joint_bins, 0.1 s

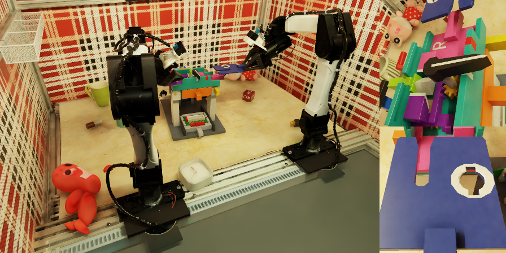R joints -6 91 79 -75 -60 -87, 301 -186 238, 11 86 -49, 99 -14 -1, 18. L joints -14 73 61 -29 49 67, 292 101 271, 29 -86 -42, -86 -4 -51, 51. Camera -517 394 640, 75 -32 -58, -39 -92 0

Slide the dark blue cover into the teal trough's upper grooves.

131 127 126 134 128 133 0 128 128 128 128 128 128 139
